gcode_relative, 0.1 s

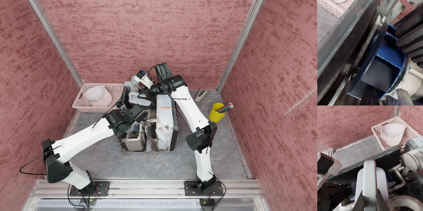R 382 33 332, 13 83 -55, 93 -30 -23, 15. L 298 77 229, 65 7 -76, 44 -85 30, 0. Camera -121 -68 885, 62 0 -79, 0 -100 0

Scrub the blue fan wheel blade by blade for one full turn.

T1 G91 G1 X0.0 Y0.0 Z0.0 A0.0 B0.0 C0.0 S0.0
T2 G91 G1 X2.6 Y0.4 Z-1.9 A0.1 B0.1 C0.4 S0.0
